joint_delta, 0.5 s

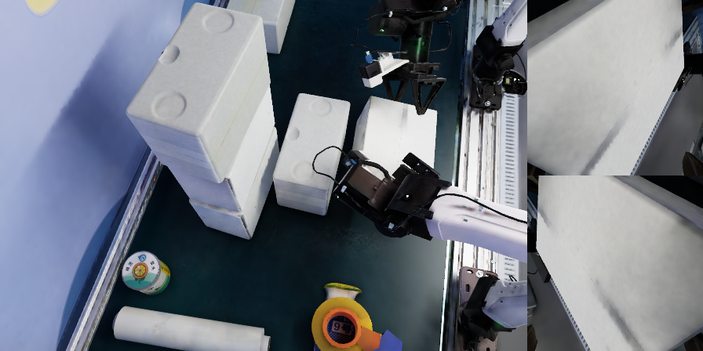R joints 25 80 55 -48 -43 1, 201 -86 149, -11 70 -70, 46 -59 -66, 97. L joints -20 79 53 -50 47 3, 195 99 149, -12 -73 -67, -45 -57 69, 96. Camera 304 477 896, 19 -40 -90, -96 -25 -10

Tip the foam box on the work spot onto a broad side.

R499512474583476493499 L503521490574514505499
